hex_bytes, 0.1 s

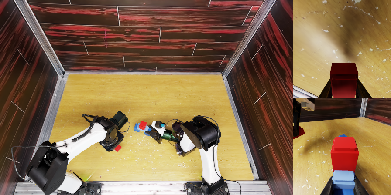R 32 923 382, -92 20 33, 34 1 94, 31. L -141 897 287, 1 100 2, 67 -2 74, 31. Camera 970, 2 84 54, 100 -3 0

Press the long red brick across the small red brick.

800800800800800800FFF7FF81E76980E7FD8B7FFF
